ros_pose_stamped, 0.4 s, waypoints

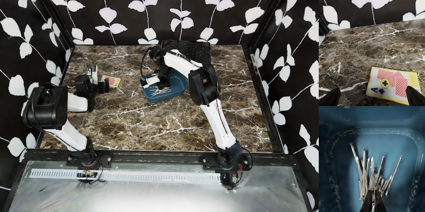R 385 -8 33, -3 14 -99, 95 32 2, 2. L 403 324 80, 92 4 -40, -1 -99 -12, 95. Camera -193 -35 842, 50 3 -87, 3 -100 -2
right_pose: {position: {x: 0.3854, y: -0.0081, z: 0.0334}, orientation: {x: -0.581, y: -0.810, z: -0.049, w: 0.055}}
right_gripper: {position: 0.0018}
left_pose: {position: {x: 0.4028, y: 0.3236, z: 0.0804}, orientation: {x: -0.836, y: 0.040, z: -0.545, w: 0.048}}
left_gripper: {position: 0.0946}

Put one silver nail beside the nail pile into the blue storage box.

right_pose: {position: {x: 0.3902, y: -0.0072, z: 0.0362}, orientation: {x: -0.581, y: -0.810, z: -0.059, w: 0.051}}
right_gripper: {position: 0.0000}
left_pose: {position: {x: 0.4030, y: 0.3236, z: 0.0807}, orientation: {x: -0.836, y: 0.040, z: -0.546, w: 0.048}}
